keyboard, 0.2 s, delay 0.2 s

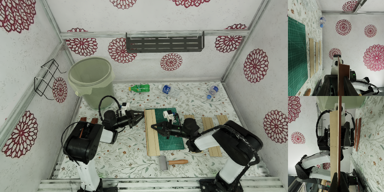R 39 706 377, -98 0 19, 0 100 0, 2. L -23 710 457, 93 0 37, 0 -100 0, 23. Camera 878, -1 77 64, 100 2 0

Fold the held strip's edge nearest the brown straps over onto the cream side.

R> x2 L> d4 f1 s3 e1
